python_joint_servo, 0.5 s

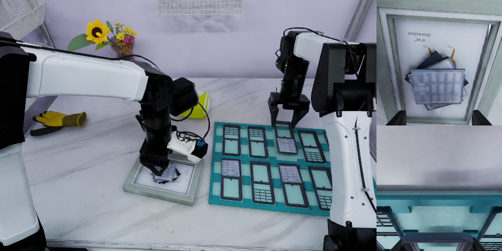R joints 1 141 127 -91 -2 5, 415 -294 49, -27 4 -96, -9 -100 -1, 54. L joints -46 107 78 -62 -2 53, 237 66 67, 1 2 -100, -99 15 -1, 60. Camera -148 -32 558, 73 5 -68, 5 -100 -2
right.servo_j([0.012, 2.467, 2.218, -1.585, -0.043, 0.090])
right.gripper.move(0.054)
left.servo_j([-0.794, 1.860, 1.354, -1.074, -0.034, 0.918])
left.gripper.move(0.060)

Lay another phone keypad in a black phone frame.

right.servo_j([0.011, 2.489, 2.225, -1.600, -0.036, 0.086])
right.gripper.move(0.040)
